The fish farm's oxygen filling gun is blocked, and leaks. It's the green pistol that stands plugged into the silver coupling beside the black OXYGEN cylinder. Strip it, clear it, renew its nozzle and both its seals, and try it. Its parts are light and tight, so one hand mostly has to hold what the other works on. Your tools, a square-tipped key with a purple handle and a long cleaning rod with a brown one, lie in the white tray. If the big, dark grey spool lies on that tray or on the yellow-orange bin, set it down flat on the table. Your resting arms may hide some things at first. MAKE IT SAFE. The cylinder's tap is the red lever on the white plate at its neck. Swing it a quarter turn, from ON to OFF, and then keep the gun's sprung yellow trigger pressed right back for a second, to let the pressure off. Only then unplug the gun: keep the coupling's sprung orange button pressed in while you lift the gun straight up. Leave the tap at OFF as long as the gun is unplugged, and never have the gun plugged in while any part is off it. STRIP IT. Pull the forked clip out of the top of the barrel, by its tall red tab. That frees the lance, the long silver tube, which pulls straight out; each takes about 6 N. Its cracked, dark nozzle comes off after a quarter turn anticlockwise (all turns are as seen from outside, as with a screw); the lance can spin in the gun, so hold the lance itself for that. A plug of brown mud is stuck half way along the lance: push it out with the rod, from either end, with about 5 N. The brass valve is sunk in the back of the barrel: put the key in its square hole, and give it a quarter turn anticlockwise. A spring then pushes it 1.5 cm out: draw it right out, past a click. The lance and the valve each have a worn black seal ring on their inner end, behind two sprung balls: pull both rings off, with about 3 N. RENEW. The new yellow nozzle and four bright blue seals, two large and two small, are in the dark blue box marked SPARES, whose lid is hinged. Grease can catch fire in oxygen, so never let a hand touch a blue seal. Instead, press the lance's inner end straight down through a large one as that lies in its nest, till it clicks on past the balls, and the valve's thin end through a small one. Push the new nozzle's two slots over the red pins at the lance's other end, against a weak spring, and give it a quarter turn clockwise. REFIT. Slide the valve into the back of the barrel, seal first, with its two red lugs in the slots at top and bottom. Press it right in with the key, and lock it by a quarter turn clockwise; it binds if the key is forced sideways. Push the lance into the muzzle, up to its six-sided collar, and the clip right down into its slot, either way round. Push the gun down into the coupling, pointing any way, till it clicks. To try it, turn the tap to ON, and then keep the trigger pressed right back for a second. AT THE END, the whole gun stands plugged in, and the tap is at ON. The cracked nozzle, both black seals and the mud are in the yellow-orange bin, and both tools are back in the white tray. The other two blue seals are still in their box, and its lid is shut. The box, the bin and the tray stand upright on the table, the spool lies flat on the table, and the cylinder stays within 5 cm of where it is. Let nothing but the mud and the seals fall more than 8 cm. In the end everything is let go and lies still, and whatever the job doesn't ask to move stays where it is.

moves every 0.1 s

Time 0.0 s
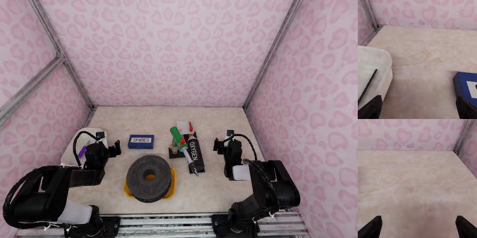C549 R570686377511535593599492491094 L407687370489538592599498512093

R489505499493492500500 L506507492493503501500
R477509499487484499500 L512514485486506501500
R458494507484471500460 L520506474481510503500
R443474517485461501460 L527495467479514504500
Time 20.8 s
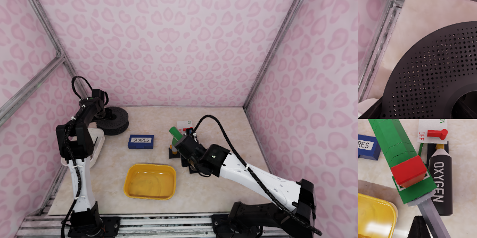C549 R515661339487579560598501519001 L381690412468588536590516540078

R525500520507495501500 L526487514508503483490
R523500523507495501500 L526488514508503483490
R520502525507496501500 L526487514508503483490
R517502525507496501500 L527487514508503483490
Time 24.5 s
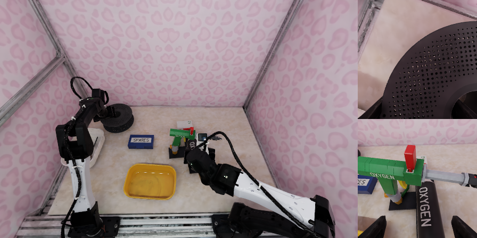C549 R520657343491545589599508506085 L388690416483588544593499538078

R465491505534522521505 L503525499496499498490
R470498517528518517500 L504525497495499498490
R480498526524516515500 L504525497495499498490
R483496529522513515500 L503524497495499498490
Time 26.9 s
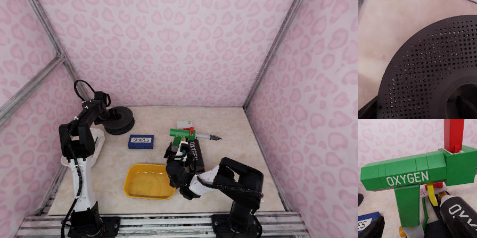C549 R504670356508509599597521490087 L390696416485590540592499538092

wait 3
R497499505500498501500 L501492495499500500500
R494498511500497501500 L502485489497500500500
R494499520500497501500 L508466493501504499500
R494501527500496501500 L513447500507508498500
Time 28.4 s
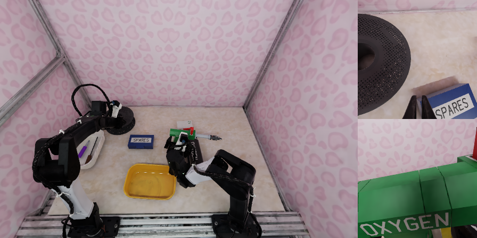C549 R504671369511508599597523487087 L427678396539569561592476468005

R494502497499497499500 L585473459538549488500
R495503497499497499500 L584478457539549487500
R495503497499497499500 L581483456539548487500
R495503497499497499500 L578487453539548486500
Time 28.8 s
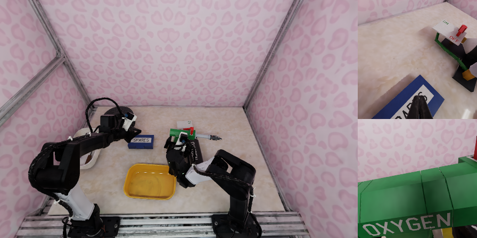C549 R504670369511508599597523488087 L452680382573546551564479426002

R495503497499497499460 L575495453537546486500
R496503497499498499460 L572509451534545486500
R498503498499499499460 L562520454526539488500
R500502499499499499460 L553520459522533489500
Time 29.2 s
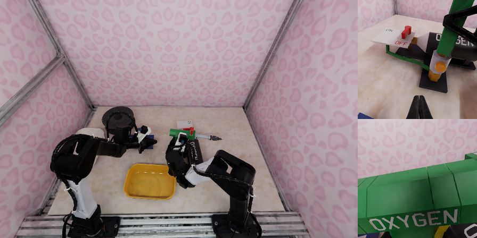C549 R503671369509509599597522489045 L475689370593528524527493404002

R500502499499500499460 L533510473515521492500
R500502499499500499460 L517503484509511495500
R500502499499500499460 L505496491506506497500
L500495494504503498500
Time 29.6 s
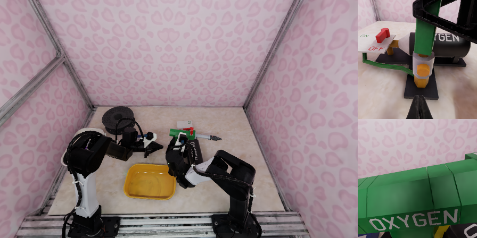C549 R503671369509509599597522489045 L482692366596523515516498401002

L500497494503503498500
L500497494503503498500
L500497494502503498500
L500497494502503498500
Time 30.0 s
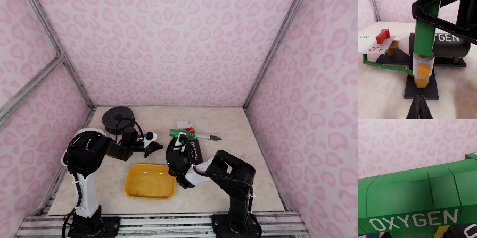C549 R503671369509509599597522489045 L482692366596523515515499401002

L500497493502503498500
L499498494502502499500
L499500495
L499500496
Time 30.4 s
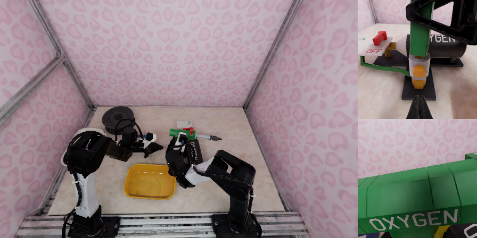C549 R503671369509509599597522489045 L482691364597522513513500401002

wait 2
L500498501
L500498501
L500498501
L500498501
L500498501
L500498501
L500498501
L500498501
R500503499499500498490 L506497505501498500500
R500504499498500497490 L512495509502497499500
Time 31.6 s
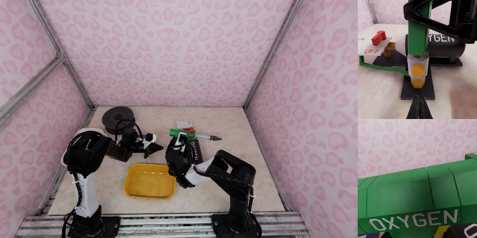C549 R503671369509509599597522489045 L482691364597521513513500401002

R499503500498500496490 L521495511502497499500
R499501500499500496490 L528496511501497499500
R498500500499500497490 L527498508500499500500
R498498500 L520503506498499500500
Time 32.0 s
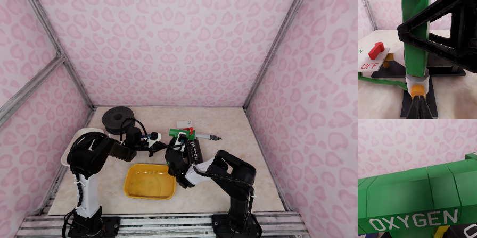C549 R503671369509510599597521489045 L489688365597519512512504401002

R498498501 L513506504498499501500
R498498500500500499490 L511507503498499500500
R498498500 L512506503499500500500
R498498500 L512505503
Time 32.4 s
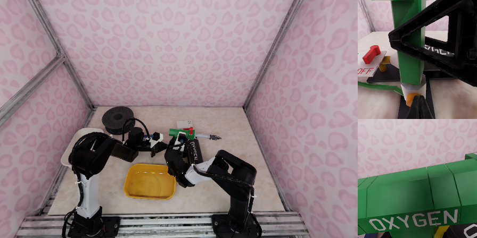C549 R503671369510511599597520488045 L491687364598519511510504401002

R498498500 L510505505
R498498500 L510505505499500500500
R498498500 L510505505
R498498500 L510505504
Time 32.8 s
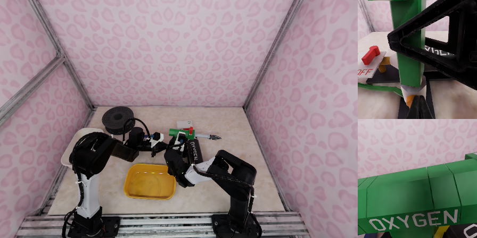C549 R503671369510511599597520488045 L492687364598519511510504401002

L508505504
L508505504
L508505504
L508505504
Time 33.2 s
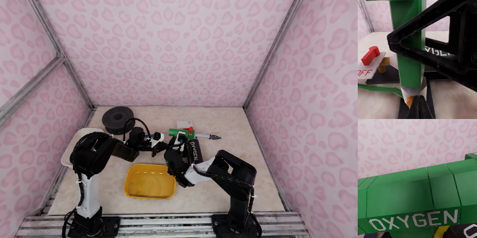C549 R503671369510511599597519488045 L492687364598518510510504401002

L507505504
L506505503
L506505503
L506505503
L506505503
L506505503
L506505503
L506505503
L506505503
L506505503
L506507504
L506508505
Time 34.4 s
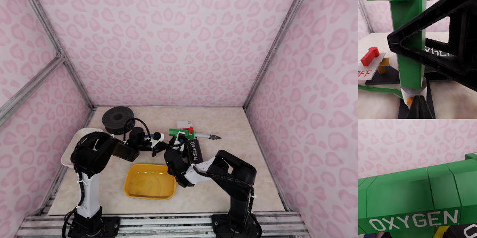C549 R502671369510511599597519488045 L493687364598517509509504400002

L507510506
L507511507
R500497500 L507510507499497502500
R500496500502500501490 L507510507499496503500
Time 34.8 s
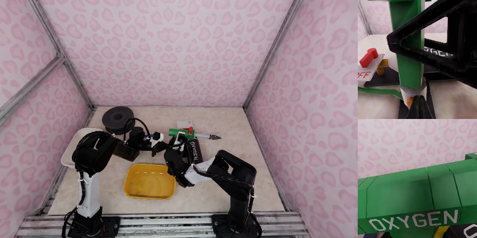C549 R502671369510511599598519488045 L493687364598516507507504400002

R500491499502500502490 L507510507498496503500
R501486499503500503490 L507510507498496503500
R502479499504500505490 L507511507498496503500
R502473498505500507490 L507510507498496503500
R503466498507500509490 L507510507498496503500
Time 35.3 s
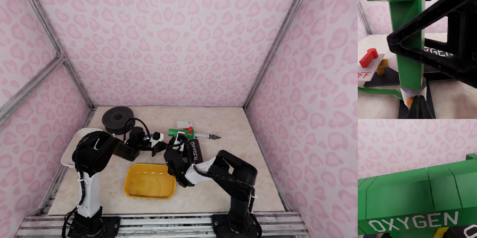C549 R502671369509512599598517489045 L493687364598516507507504400002

R505459497508501511490 L507510507499496503500
R507454497510502513490 L507510507499496503500
R508449497511502515490 L507510507499496503500
R508451498511503515490 L507510507498496503500
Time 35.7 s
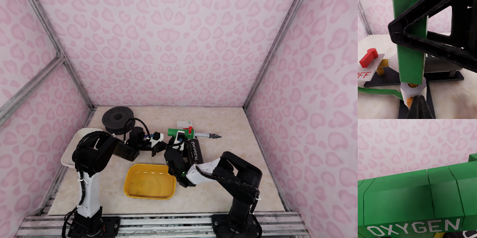C549 R502667368507512599598517491045 L493687364598516507507504400002

R509457500511504515490 L507510507498496503500
R509463501510504515490 L507510507498496503500
R509466502510504515490 L507510507498496503500
R509466503510504515490 L507510507499496503500
R509466503510504515490 L507510507499496503500
R509466503510504515490 L507510507499496503500
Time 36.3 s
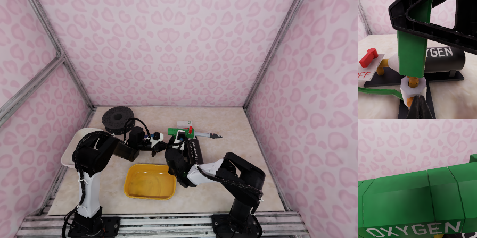C549 R502665367506511599598518492045 L493687364598516507507504400002

R508468503509504514490 L507510507498496503500
R507472503509504513490 L507510507498496503500
R505481504507503511490 L507510507498496503500
R503487504505502508490 L507510507498496503500
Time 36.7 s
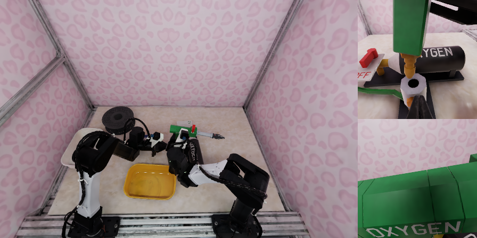C549 R503659367508506599596526490045 L493687364598516507507504400002

R501491503503500506490 L507510507499496503500
R499494503502500504490 L507510507498496503500
R499496502502499503490 L507510507498496503500
R498497502 L507510507499496503500
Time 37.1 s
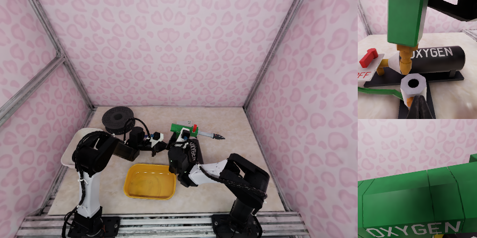C549 R504657367509504600595530490045 L493687364598516507507504400002

R498499501 L507510507498496503500
R497501501 L507510507499496503500
R497502501 L507510507498496503500
R497503501 L507510507498496503500
R498503501 L507510507498496503500
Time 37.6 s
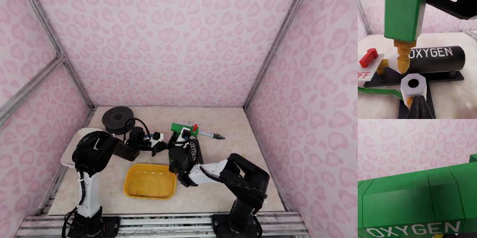C549 R504657367509503600594531491045 L493687364598516507507504400002

R498503500 L507510507498496503500
R499502500 L507510507498496503500
R499502500 L507510507498496503500
R499502500 L507510507499496503500
R500502500 L507510507499496503500
R500502500 L497513503496496504500
R500502500 L488516499494496506500
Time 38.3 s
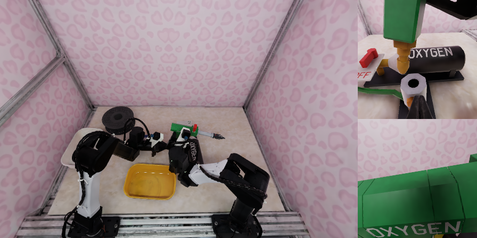C549 R504657367508503600595531491045 L492688364598516507507504400002

R500502500 L473511497492495507500
R500502500 L459505495490494507500
R500502500 L449493497490488509500
R500502500 L443482502492482510500
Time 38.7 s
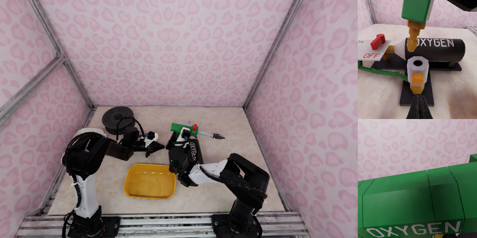C549 R504657367508503600595531491045 L482688364596523514515498401002

R500502500 L431479504493471512500
R500502500 L421485503492461515500
R500502500 L415504504495457515500
R500502500 L414517507498456514500
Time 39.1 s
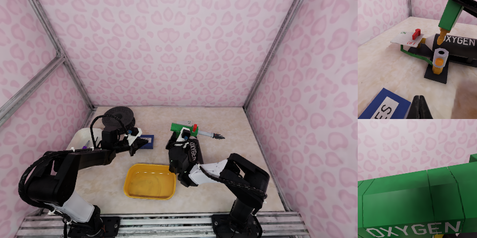C549 R504657367508503600595531491045 L458679366582533547549502413002

L424542505496461512500
L432554502495466511500
L455546497494477507500
L471537494494486504500
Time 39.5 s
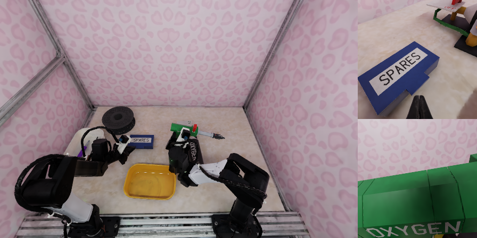C549 R504657367508503600595531491045 L441695364561545565572501431002

L485519496497493502500
L490509498499496501500
L492504499500497501500
L493504499499497501500
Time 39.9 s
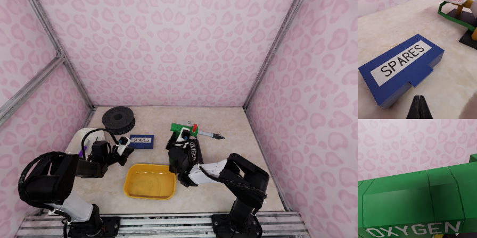C549 R504657367508503600595531491045 L439697364559546566574501433002

L493505498499497501500
L493505498499497501500
L495505498
L497503498
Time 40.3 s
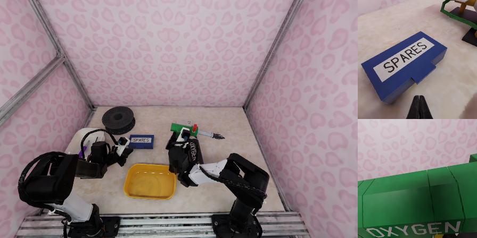C549 R504657367508503600595531491045 L438698363558547567575502434002

L499502499
hold
hold
hold
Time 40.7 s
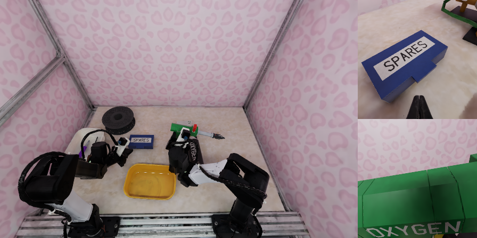C549 R504657367508503600595531491045 L438698363557547567576502435002

hold
L502502507502499499500
L505504515505498499500
L509511517504498499500
L511513518503499499500
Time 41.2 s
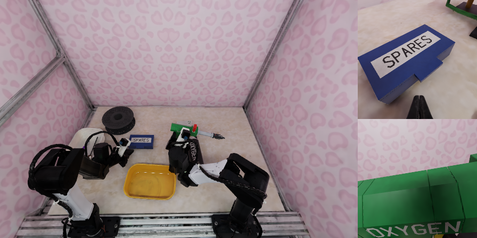C549 R504657367508503600595531491045 L438704365556548568577501436002

L514507518503500500500
L513502520504500500500
L512500515501501500500
L509504508497501500500
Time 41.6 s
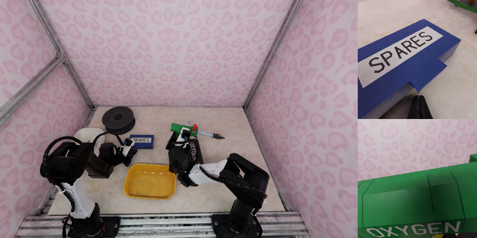C549 R504657367508503600595531491045 L441707368556548567577501436002

L505497501494501502500
L504491496491501503500
L503483497491501504500
L502475500492501505500
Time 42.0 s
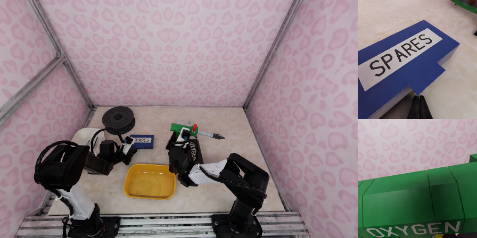C549 R504657367508503600595531491045 L442705368555553565577498436002

L502471506493501505500
L502468509493502506500
L503466518495502506500
L503464524496502506500
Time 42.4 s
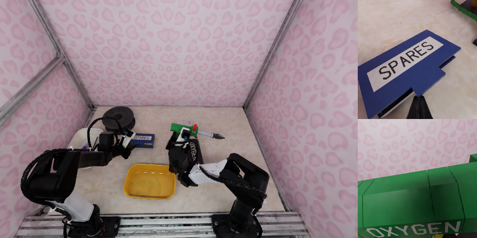C549 R504657367508503600595531491045 L441697372552560560577496437002

L503466529497502506500
L503468530497502506500
L504475530496502506500
L503484529494502506500
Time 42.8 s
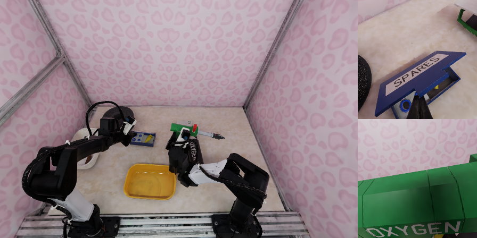C549 R504657367508503600595531491045 L441686384550562560577500437002

L503493528493502506500
L503497528493502506500
L503501529494502506500
L504504530494502506500
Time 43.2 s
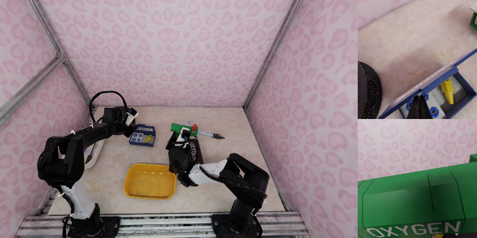C549 R504657367508503600595531491045 L441685395547567557577500436002

L505507526494503505500
L506507523495503504500
L502496508496503503500
L498485497497502502500
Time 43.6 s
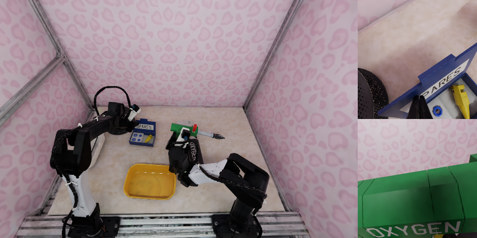C549 R504657367508503600595531491045 L441687402546571554577499436002

L496476493500502501500
L497469496503502500500
L498468498505502500500
L500467500505502500500
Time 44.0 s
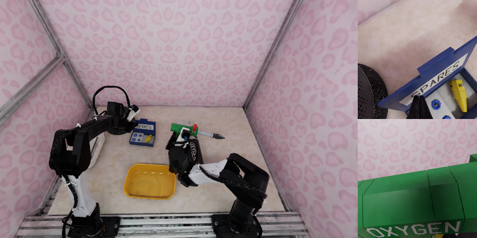C549 R504657367508503600595531491045 L439687401545572552577498436002

L503470500505502500500
L503473500504502500500
L503475499504502500500
L503475499504502500500
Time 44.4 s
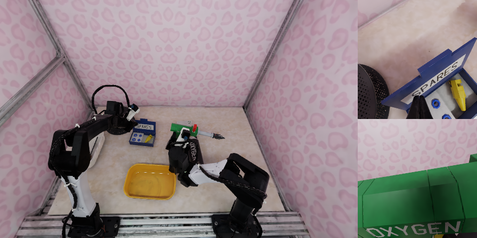C549 R504657367508503600595531491045 L439685401545572552576499436002

L503476500504502499500
L503483501503502499500
L503494499
L503503498
